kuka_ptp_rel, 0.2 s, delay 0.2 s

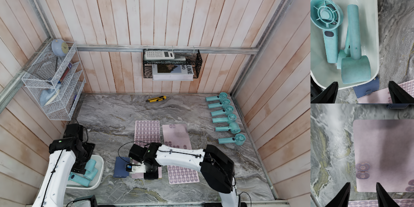R joints 65 117 85 -56 0 -27, 169 44 41, 2 3 -100, 100 1 2, 46. L joints 9 64 53 -68 -2 -69, 201 344 135, 18 6 -98, 97 -20 17, 79. Camera -93 48 896, 64 -3 -76, -2 -100 3

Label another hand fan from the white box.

R: PTP_REL {A1 0.07, A2 0.24, A3 -0.04, A4 0.22, A5 0.00, A6 0.26}
R: GRIP(45.8)
L: PTP_REL {A1 0.02, A2 1.26, A3 -0.28, A4 0.25, A5 -0.07, A6 0.12}
L: GRIP(79.3)
